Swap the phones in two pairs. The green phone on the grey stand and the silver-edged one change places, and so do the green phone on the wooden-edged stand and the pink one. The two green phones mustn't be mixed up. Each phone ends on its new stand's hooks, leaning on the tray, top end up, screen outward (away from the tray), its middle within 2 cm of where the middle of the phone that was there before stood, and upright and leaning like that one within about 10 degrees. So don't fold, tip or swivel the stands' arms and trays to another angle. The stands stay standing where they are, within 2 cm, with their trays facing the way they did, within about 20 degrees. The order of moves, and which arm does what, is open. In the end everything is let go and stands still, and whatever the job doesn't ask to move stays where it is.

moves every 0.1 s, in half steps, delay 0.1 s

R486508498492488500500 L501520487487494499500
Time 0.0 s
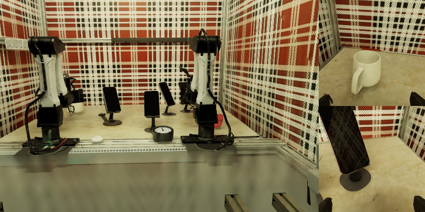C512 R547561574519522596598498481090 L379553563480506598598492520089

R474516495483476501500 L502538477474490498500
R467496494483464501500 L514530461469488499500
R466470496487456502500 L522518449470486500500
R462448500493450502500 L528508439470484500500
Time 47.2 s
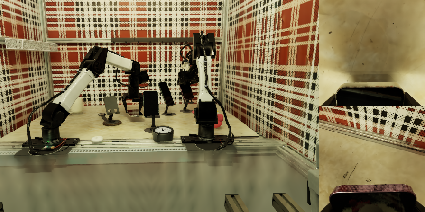C512 R535544616467563571592505539072 L459578574493598518596502527071

R455424434503500500490 L486340477515514492490
R446432432 L486338477517514491490
R444440427497502500490 L485346475517516491490
R463456442 L489380482514512491490
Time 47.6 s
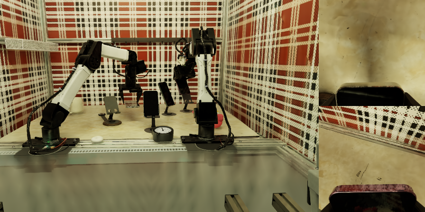C512 R525536608466563570591504540072 L457561571496598522598499521071

R466456445 L485382487514514491490
R463456442501502499490 L481378491515514489490
R450452433 L477364493519516488490
R461454445 L480376492519512488490
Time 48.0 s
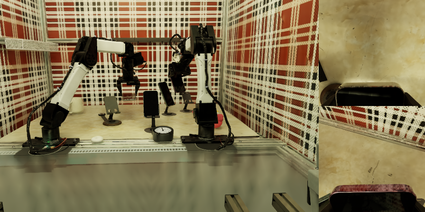C512 R518533601467565569591504540072 L454552570499597524599497515071

R459450447 L473376503521514486490
R461456445504504501490 L465384514522516488490
R452458437 L454384526524518489490
R465462449 L463398517521514489490
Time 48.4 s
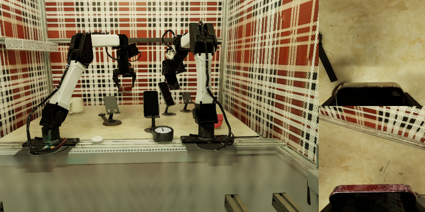C512 R507528594466564569591503542072 L448542574504595530599493509071

R464462451506502503490 L461406524525514490490
R465466452507504501490 L459416533527514492490
R458470445507504501490 L447420549529514492490
R461466451509504502490 L454428547528510490490
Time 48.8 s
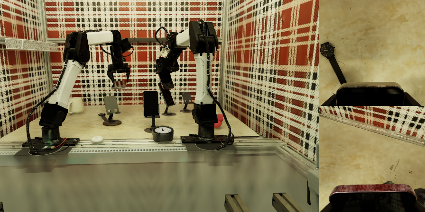C512 R498526587465564568590503544072 L440537580506594535600492504071

R458466451510504504490 L452448543527510495490
R458468454510506504490 L455464537527512497490
R448470450512506505490 L449476538528514499490
R461470462512504505490 L462462536528510496490
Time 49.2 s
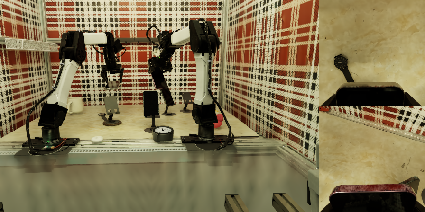C512 R489526581464564568589503545072 L431542584505593536600494501071

R463470463513506506490 L469466534530510497490
R463472463515506508490 L477472528528510499490
R453474457516508506490 L474488520524510500490
R462470465515504508490 L478474521523506499490
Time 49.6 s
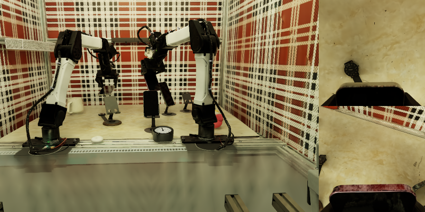C512 R478528572463564567588502547072 L424550586504593537600497497071

R464470465516506509490 L483464522524506498490
R466474463515508511490 L491458519524504498490
R460480455516508509490 L492464512521504498490
R466474463515506511490 L495458512520502496490
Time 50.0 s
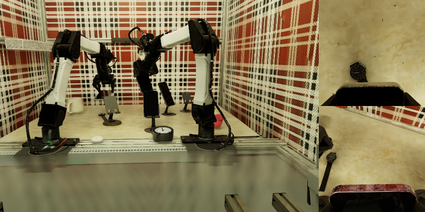C512 R471530566462563568588501548072 L421554586503593537600499496071

R469476463515506511490 L498446514520502496490
R473478462515508513490 L502436518521502495490
R468484452515508513490 L505434515521502495490
R474480460513506512490 L505436515521502495490
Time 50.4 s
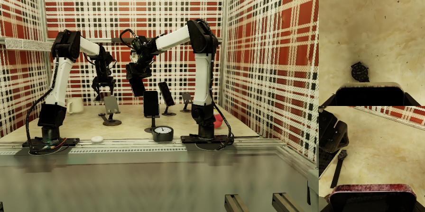C512 R463533558461561569587501549072 L420556586503593537600499495071

R478478458513506512490 L503436514521500495490
R481480458513508515490 L505440513518500495490
R479492446512508514490 L503458508513500495490
R485486457510506512490 L503480508507500498490
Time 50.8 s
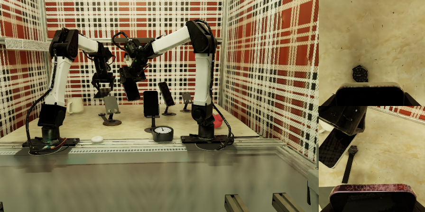C512 R456537549459560569586501551072 L420548587505589544600497495071

R487484458510506512490 L503496506
R488486459512508514490 L502500504
R485500448510506512490 L502500504
R488496454509504511490
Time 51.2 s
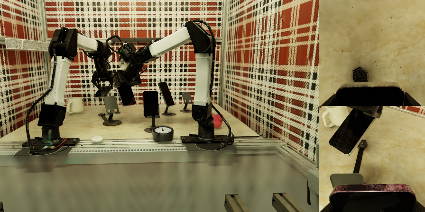C512 R451541538456559568585501553072 L421547588505589546600497495071

R487494464509504511490
R490490475509506511490 L500506500
R489496476509504508490 L500508500
R493500480507504507490 L500508500
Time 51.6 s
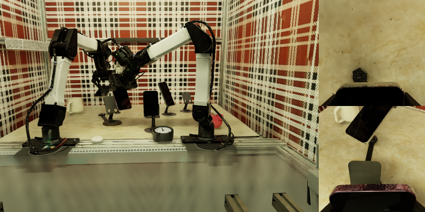C512 R447542532453556568583502555072 L421547588505589546600497495071

R493506496506504505490 L500508500
R492510509506506505490 L500508500
R495506514506506505490 L501508499
R499504516506506503490 L501508499
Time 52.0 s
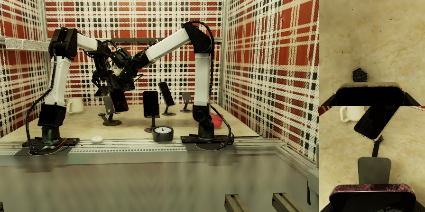C512 R445544531453556568583502556072 L421547588505588546600497495071

R502500518506506503490 L501508499
R502502521506506503490 L501508499
R502502524506506503490 L501508499
R502502524506506503490 L500508497
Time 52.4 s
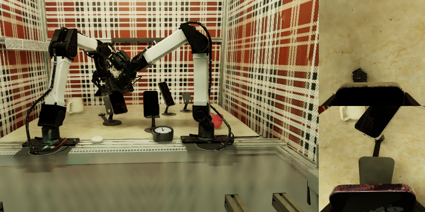C512 R444546531453556568583502556072 L421547588505588546600497495071

R502498524504506501490 L500508497
R504496520504506501490 L500508497
R505490515506504503490 L500508497
R505484513504504504490 L500508497
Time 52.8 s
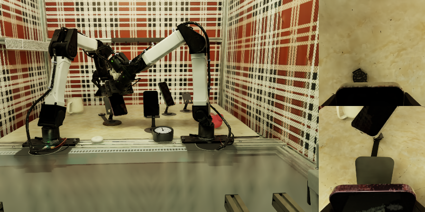C512 R444548533454557568584501555072 L421547588505588547600497495071

R505482513506504505490 L500506497
R505482513506504505490 L500504500
R503482511504504504490
R506486508
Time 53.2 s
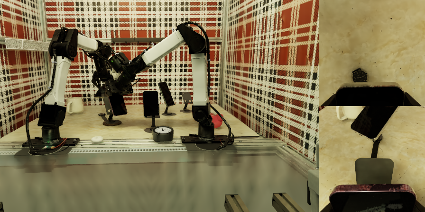C512 R444548534454556569584502554072 L421548588505589546600497495071

R506488505
R503488503
R501490501
R501490501
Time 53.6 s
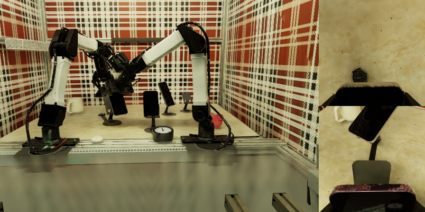C512 R444547534455555570585501553072 L421548588505589546600497495071

R500490500
R500492500
R500492500
R500494500
